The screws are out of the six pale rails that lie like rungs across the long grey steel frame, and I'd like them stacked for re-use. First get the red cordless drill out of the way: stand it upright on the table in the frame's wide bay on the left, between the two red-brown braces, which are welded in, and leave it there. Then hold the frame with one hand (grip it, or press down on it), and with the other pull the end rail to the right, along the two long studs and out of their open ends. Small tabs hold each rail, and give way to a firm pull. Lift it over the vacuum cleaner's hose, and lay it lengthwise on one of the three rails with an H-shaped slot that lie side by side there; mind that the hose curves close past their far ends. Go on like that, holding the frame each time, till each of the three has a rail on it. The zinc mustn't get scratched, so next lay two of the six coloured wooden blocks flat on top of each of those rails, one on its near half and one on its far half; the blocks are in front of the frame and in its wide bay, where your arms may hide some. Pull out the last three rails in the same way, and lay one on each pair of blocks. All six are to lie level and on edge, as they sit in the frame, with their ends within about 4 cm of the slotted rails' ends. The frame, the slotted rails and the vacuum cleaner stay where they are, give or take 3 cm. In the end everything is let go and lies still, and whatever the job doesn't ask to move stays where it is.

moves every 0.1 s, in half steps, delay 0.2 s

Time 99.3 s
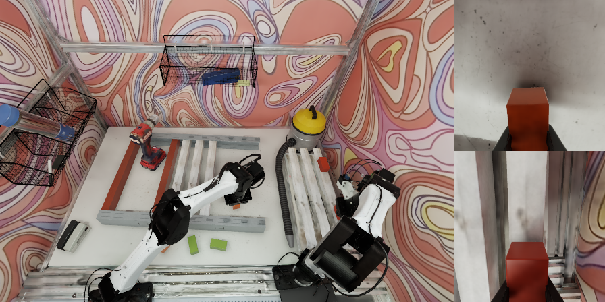C551 R609693327503598517600497498029 L515714351497598518598499520029

R502514499 L502522499
R504506501 L505512503
R503506503500500500519 L507510502499500498519
R503506503500500500519 L507510502499500498519
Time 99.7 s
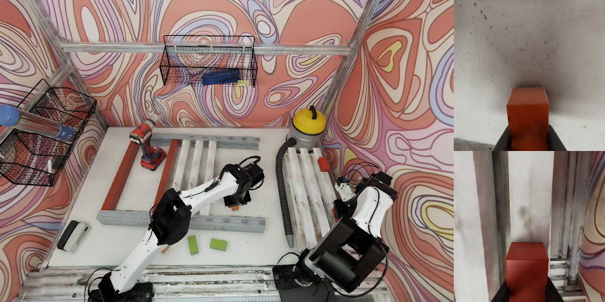C551 R608695326503598517600497498029 L514716350496599516598501520029

R503506503500500500518 L507510502499500498517
R502506501 L507510502
R500504500 L505510503
L505510503
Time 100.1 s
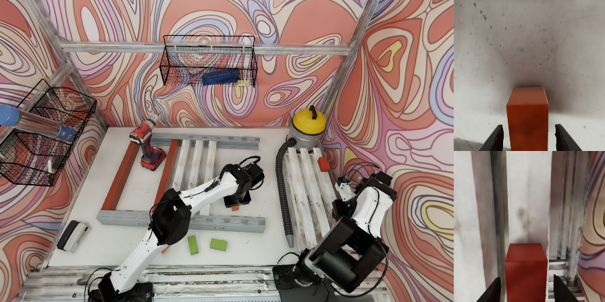C551 R609695327504598518600496498047 L514716350496599517598501520046

R499504498 L504510501
R493486490495500506500 L496494493497500503500
R484470482492500509500 L487476485493500506500
R487440483493500506500 L495452489497500503500
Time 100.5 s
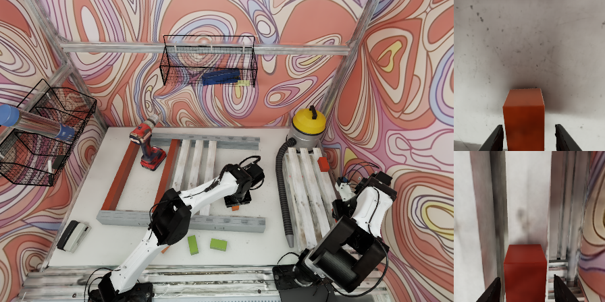C551 R609696327504598517600497498047 L515716351497598517598500520046

R495418489 L502434493498500501500
R467428502500506500511 L474424504508504500511
R432448510500510500511 L438428510516506504511
R380486524501510502507 L377446508520510511507
